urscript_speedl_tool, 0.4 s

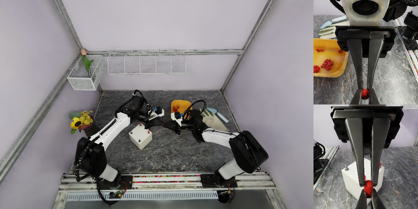R 47 681 391, -99 10 3, 3 2 100, 8. L 24 659 392, 87 49 -4, -3 -2 -100, 8. Camera 877, 0 78 63, 100 0 0

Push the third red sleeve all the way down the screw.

speedl(in_tool([-0.002, -0.003, -0.003, 0.01, 0.00, 0.00]), a=5) # right
rq_move(197) # right
speedl(in_tool([0.002, -0.003, -0.001, 0.01, 0.00, 0.02]), a=5) # left
rq_move(246) # left
